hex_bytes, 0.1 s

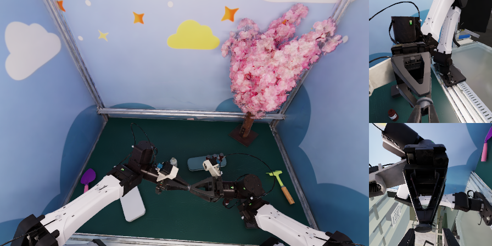R 32 585 234, -99 -10 -1, -10 99 11, 31. L 2 577 240, 94 16 -31, -32 8 -94, 10. Camera 860, 0 73 68, 100 0 0

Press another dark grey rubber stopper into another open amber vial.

8038097FC800800800A7C800800800800800800FFF
